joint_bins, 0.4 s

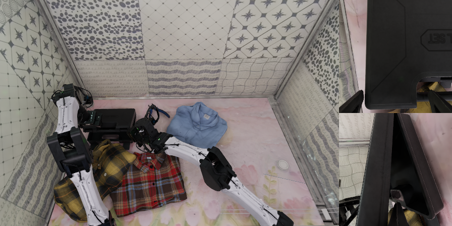R joints 54 160 141 -7 1 89, 445 281 77, 55 70 -46, -28 -36 -89, 0. L joints 20 130 123 -73 5 20, 455 460 123, 19 -3 -98, 0 -100 3, 93. Camera -112 77 893, 64 0 -77, -1 -100 -1

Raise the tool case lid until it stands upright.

128 128 127 129 128 128 0 128 128 128 128 128 127 254
